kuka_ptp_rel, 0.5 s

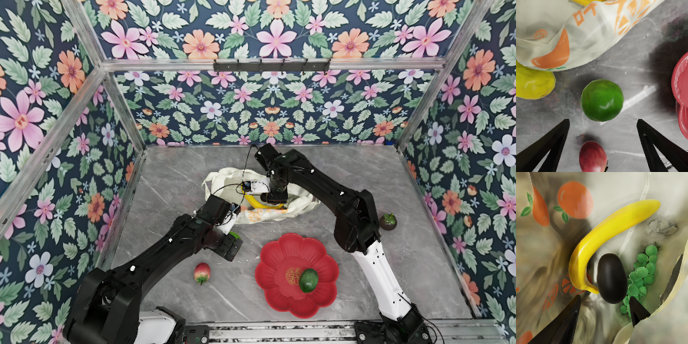R joints 38 141 132 -67 6 -55, 439 4 74, 25 7 -97, 97 1 25, 64. L joints -26 76 47 -39 3 6, 254 170 82, 29 -19 -94, -55 -84 0, 91. Camera -115 69 882, 63 -1 -78, -2 -100 0

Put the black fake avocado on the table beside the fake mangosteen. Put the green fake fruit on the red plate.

R: PTP_REL {A1 -0.44, A2 3.02, A3 -2.02, A4 7.23, A5 3.46, A6 -8.25}
R: GRIP(64.5)
L: PTP_REL {A1 -0.53, A2 8.54, A3 -2.65, A4 11.18, A5 -0.20, A6 -0.56}
L: GRIP(91.2)
